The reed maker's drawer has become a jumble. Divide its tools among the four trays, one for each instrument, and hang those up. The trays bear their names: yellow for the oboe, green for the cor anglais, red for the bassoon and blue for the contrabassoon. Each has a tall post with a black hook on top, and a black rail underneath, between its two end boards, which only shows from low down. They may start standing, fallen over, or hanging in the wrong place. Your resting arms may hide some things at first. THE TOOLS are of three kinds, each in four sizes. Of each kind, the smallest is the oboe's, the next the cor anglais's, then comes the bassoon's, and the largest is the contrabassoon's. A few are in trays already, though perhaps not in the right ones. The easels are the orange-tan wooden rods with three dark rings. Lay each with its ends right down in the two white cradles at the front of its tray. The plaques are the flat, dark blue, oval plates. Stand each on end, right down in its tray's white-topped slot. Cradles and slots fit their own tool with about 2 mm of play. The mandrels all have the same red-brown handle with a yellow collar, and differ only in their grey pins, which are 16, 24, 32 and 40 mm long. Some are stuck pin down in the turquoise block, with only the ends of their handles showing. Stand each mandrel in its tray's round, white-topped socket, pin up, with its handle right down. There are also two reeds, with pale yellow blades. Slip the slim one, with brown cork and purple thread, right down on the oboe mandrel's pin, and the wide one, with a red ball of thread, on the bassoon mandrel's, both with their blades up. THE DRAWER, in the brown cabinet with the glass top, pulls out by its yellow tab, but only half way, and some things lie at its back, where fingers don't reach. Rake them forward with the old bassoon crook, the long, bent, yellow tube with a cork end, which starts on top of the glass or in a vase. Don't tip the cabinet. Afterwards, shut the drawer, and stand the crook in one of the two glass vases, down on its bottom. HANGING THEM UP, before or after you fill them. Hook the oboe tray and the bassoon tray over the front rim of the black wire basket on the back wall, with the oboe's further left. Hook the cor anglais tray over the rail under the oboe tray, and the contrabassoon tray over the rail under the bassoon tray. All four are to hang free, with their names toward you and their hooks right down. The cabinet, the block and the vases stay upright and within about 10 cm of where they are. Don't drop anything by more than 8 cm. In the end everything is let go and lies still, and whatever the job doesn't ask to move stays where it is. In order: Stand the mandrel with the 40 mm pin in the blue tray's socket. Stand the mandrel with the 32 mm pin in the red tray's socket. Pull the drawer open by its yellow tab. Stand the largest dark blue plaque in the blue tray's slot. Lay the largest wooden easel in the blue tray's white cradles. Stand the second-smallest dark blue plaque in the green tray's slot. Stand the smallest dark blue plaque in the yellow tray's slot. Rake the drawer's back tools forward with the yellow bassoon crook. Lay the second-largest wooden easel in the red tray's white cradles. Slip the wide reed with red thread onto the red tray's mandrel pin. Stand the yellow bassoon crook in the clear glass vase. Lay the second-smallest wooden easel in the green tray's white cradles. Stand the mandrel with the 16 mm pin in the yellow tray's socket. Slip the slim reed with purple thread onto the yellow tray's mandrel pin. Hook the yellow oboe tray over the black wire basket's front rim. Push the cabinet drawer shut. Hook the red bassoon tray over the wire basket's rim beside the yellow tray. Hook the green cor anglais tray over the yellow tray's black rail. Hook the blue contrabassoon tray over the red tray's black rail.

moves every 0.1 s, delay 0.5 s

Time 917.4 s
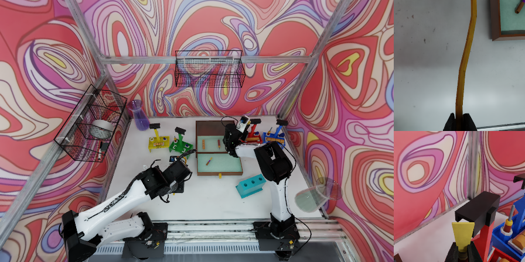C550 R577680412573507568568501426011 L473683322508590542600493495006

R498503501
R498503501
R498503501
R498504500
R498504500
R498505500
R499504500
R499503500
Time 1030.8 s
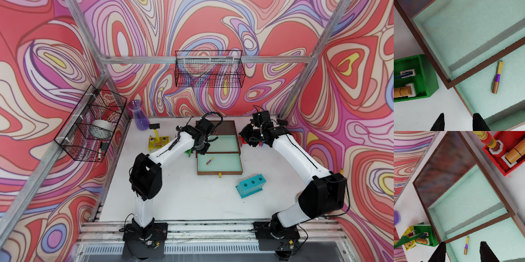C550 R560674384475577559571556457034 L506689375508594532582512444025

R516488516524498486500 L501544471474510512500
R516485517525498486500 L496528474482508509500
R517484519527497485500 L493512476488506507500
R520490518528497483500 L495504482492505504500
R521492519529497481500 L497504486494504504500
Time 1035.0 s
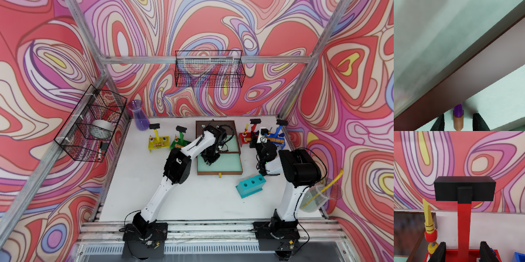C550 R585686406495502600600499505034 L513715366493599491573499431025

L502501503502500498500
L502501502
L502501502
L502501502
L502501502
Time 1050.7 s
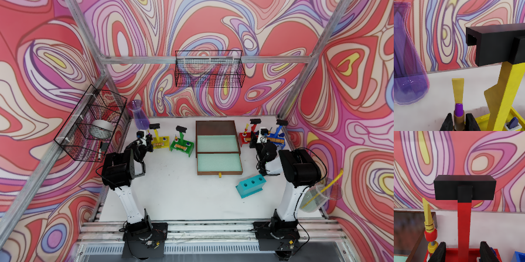C550 R585687406495503600600499505034 L426693403520506598598500480019

L497490488
L496488483
L496483484
L495484486
L497489488
L498491489
L498489490
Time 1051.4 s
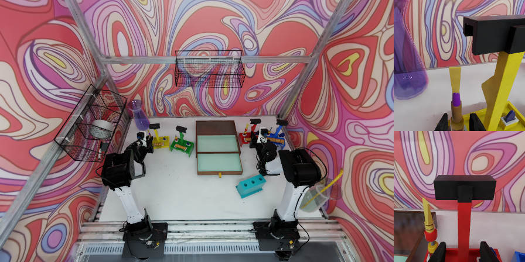C550 R585687406495503600600499505034 L426694400520508598598499480019

L497487490
L497486491503501501500
L498487493503501501500
L499488496503501501500
L500488498503501501500
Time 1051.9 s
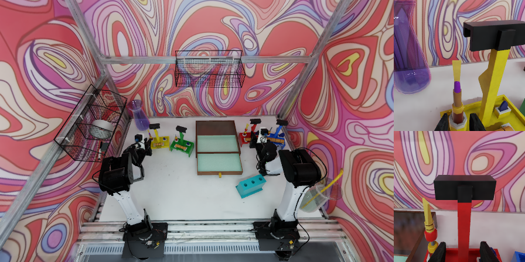C550 R585687406495503600600499505034 L425693395519509598598498481019

L499488499503501501500
L499488499503501501500
L499488499503501501500
L499490499
L500493499
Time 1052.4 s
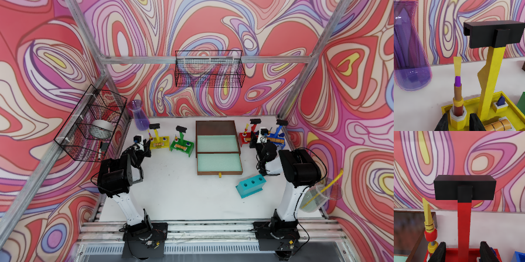C550 R585687406495503600600499505034 L424693394519509598598498481019

L500498500
hold
hold
hold
L509499498501494500514
L518498496503488499514
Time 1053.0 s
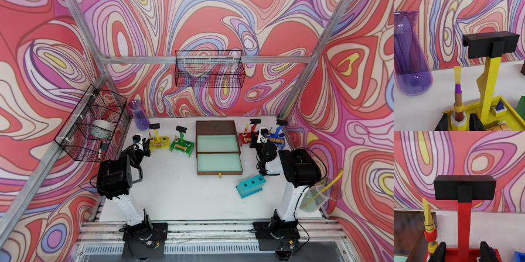C550 R585687406495503600600499505034 L424690393520506598598499480019

L523499498504483499508
L520497502506482499500
L507495504506481498500
L499499506505482498500
L497506506503485497500
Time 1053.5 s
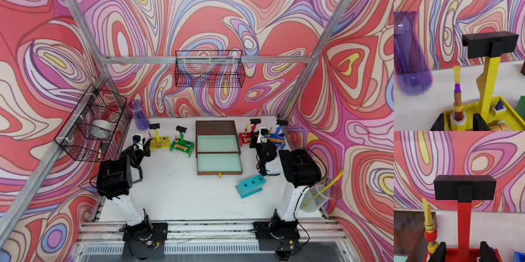C550 R585687406495503600600499505034 L426691392517507598599500483032

L499508506501487498500
L500505507502489498500
L502501508503490498500
L502502509503491498500
L503504508502492498500
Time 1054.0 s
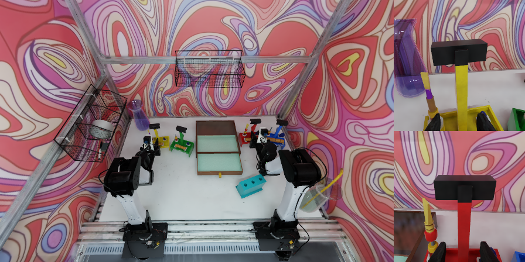C550 R585687406495503600600499505034 L435689393503501600600501497033

L501504506501494498500
L500503504501495498500
L499503503501497498500
L500503503
L502504503
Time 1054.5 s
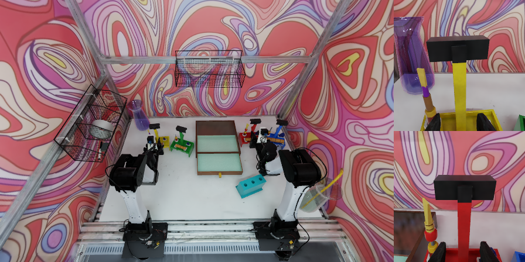C550 R585687406495503600600499505034 L437691395494500600600501506033

L502504503
L502504502
L501502501
hold
hold
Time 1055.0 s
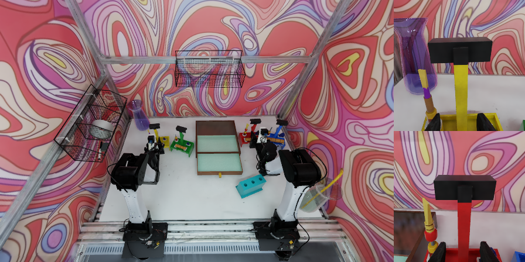C550 R585687406495503600600499505034 L436690396491499600600500509033

hold
hold
hold
L500501507
L499500512
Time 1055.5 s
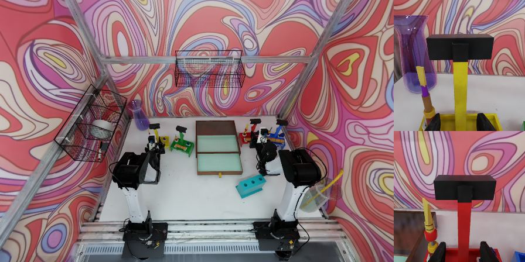C550 R585687406495503600600499505034 L436691396490498599600499510033

L499501515
L498504513
L497508510496499500500
L497509509496499500500
L497509509496500500500
L497509509496500500500
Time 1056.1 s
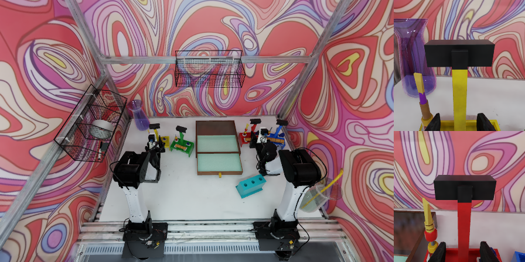C550 R585687406495503600600499505034 L437689400490495599599499510033

L497509509496500500500
L497508506496500500500
L497509503496500500500
L496509501496500500500
L496508500496500500500
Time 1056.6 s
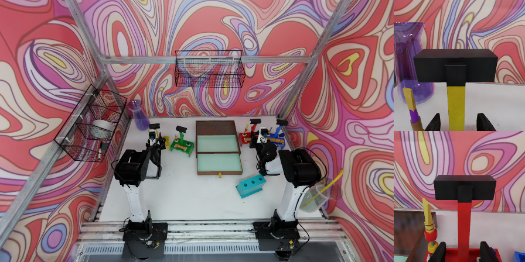C550 R585687406495503600600499505034 L437689403490495599599498510033

L497508500497500500500
L496508500497500500500
L497506500
L498505500
L499503500
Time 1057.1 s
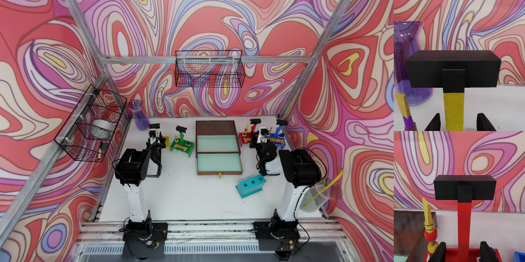C550 R585687406495503600600499505034 L437690405490496599599498510033

hold
hold
L500500500500500500472
L501500500500500500473
L500500500500500500488
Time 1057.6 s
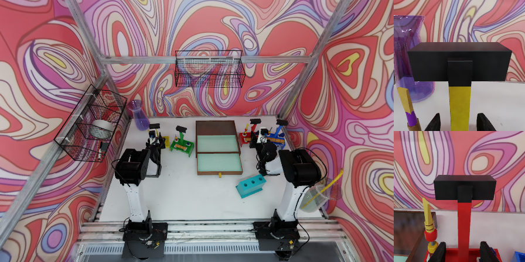C550 R585687406495503600600499505034 L436691405490498599599498510033

L500500500500499500493
L500500500500500500493
L500500500500500500493
hold
hold
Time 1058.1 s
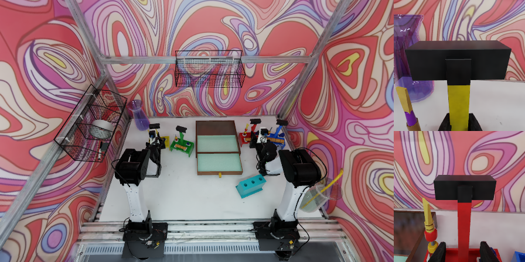C550 R585687406495503600600499505034 L436691405490499600600499510014

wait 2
L501494500
L501488500
L501479500
L501471499
L501472499
L501473499504500500490
L501473500506500500490
L501472500507500500490
L501472500507500500490
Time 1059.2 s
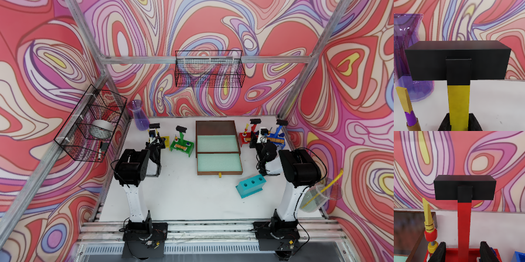C550 R585687406495503600600499505034 L436691405490502599600499510014

L501472500507500501490
L501473500508500501490
L501475501508500500490
L500481501507500500490
L500486501506499500490
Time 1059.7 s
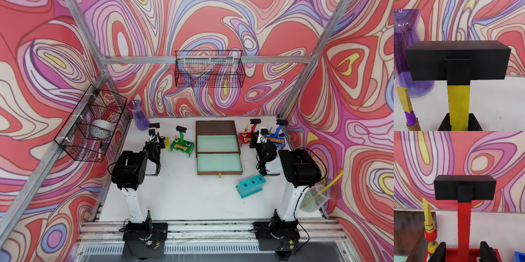C550 R585687406495503600600499505034 L436691405490506599599499510014

L500488501505499500490
L500491501504500500490
L500495501
L500498500
hold
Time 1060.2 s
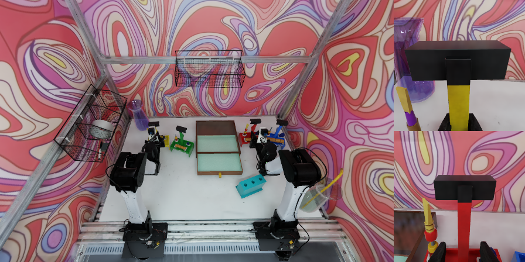C550 R585687406495503600600499505034 L436687405490503599599499510014

L500502500
L500503500
L500503500
L500503500
L500503500
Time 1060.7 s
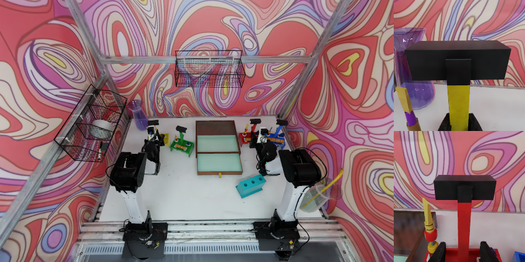C550 R585687406495503600600499505034 L436684405490498599599498510014

L500503500
L499502500
L500502500
L500493502
L500483503
L500464506498500501490
L501448508
L503440509497501501490
L504445508495501501490
L508457507491501501490
L510466507488501501490
L516470506487501501490
L520467505488502501490
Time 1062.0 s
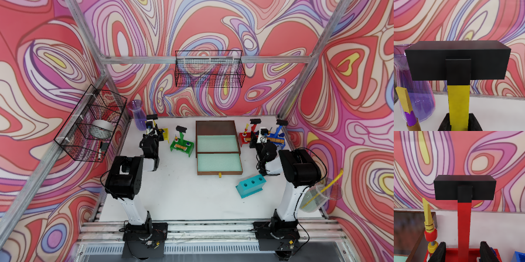C550 R585687406495503600600499505034 L436666408490494599599498510014

L525465502489502501490
L528463500489501501490
L533466497489501501490
L537470495489501502490
L538480494490501502490
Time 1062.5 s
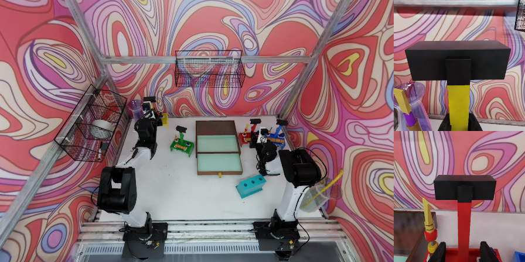C550 R585687406495503600600499505034 L442641412493496600600498507014

L537490495489500502490
L530501498489499502490
L532510501489499502490
L535516504489499502490
L535519506489499502490
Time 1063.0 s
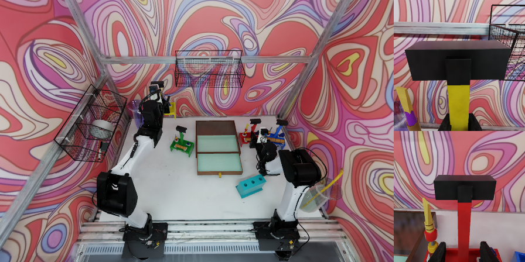C550 R585687406495503600600499505034 L457620410497499600600498503014

L537519507489499502490
L538517508490499502490
L534516507491499501490
L531518511492499501490
L526520513492499502490
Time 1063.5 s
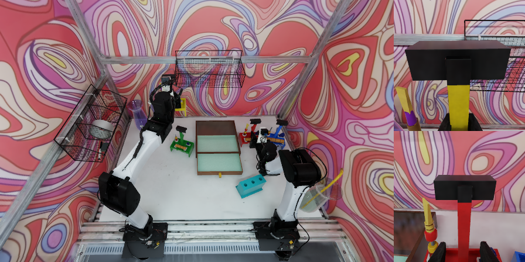C550 R585687406495503600600499505034 L473616409500504600600500500014

L521520515492498502490
L519520514492498502490
L516519511492499501490
L512518508493499501490
L509518508494499501490
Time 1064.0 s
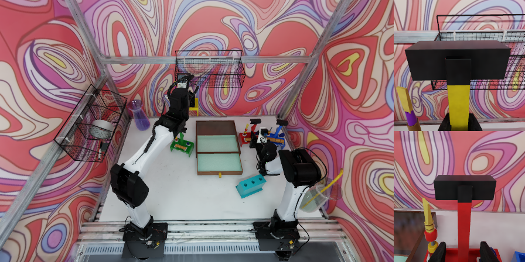C550 R585687406495503600600499505034 L485615411502507600600500498014

L507518510494499501490
L507517512494499501490
L508517512494499502490
L507518512494499502490
L506518510494499502490
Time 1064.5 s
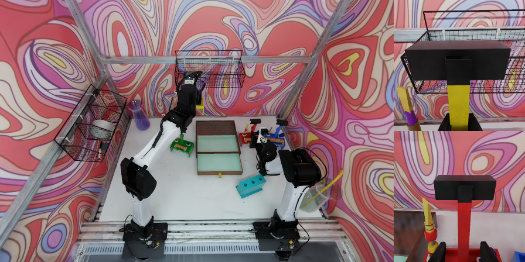C550 R585687406495503600600499505034 L491616415501510599600501499014

L504519507494499502490
L503519505494499502490
L503518504494499501490
L503517504495499501490
L503516504495499501490
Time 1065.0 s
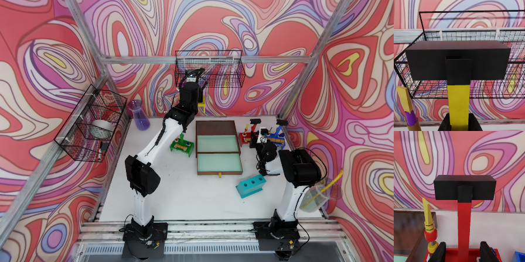C550 R585687406495503600600499505034 L492616418501511599600501499014

L503516504496500501490
L502512502497500501490
L502506500
hold
hold
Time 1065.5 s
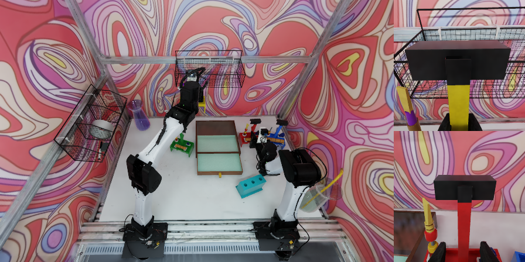C550 R585687406495503600600499505034 L493618418500514599600502500014

hold
hold
hold
L500502508
L500502514
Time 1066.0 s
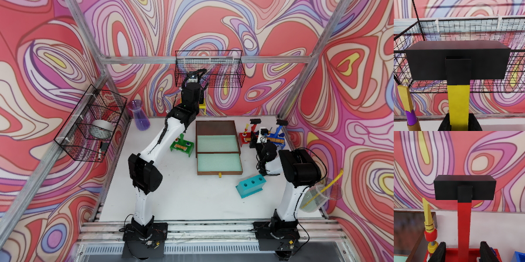C550 R585687406495503600600499505034 L493620419500515599600502499014

L500501519
L500500519
L497499516
L494496513
L494495509
L495495509
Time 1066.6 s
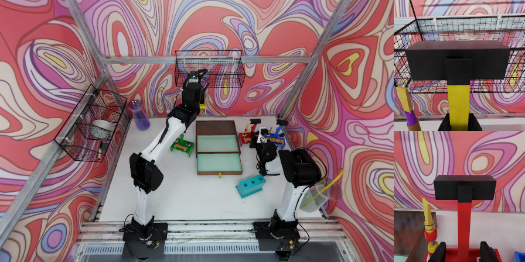C550 R585687406495503600600499505034 L495622422500516599600502500014

L497496510
L497497512
L496499511
L495501508
L495501505
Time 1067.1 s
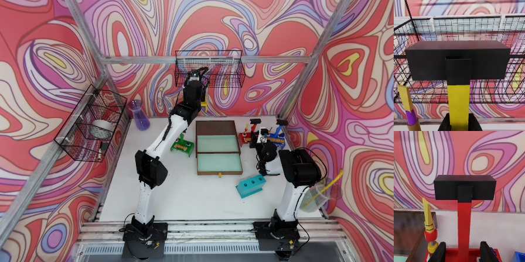C550 R585687406495503600600499505034 L495622425499515599600502501014

L496499504
L496497504
L497497503
L498499502
hold
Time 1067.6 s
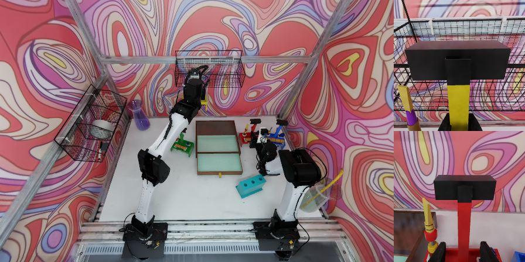C550 R585687406495503600600499505034 L495622428499516599600502501014

hold
hold
hold
hold
L500504500
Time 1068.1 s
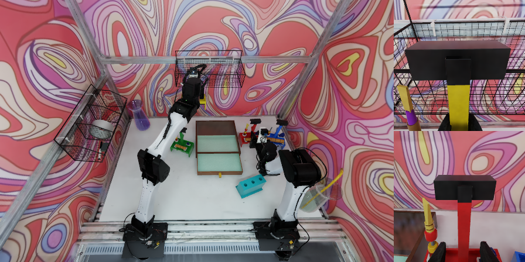C550 R585687406495503600600499505034 L494621429500515599600501500014

L499507500
L498509500
L498506498
L498504496
L498504495
L498502495
L497501495
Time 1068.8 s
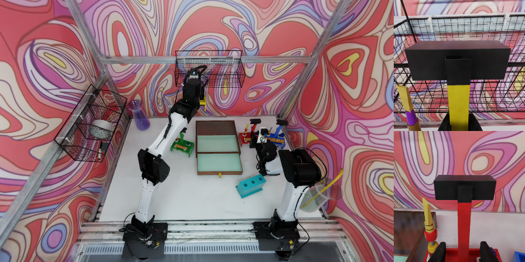C550 R585687406495503600600499505034 L494624429500516599600502500014

L497501495
L497501495
L497501495
L498500496
L498499496
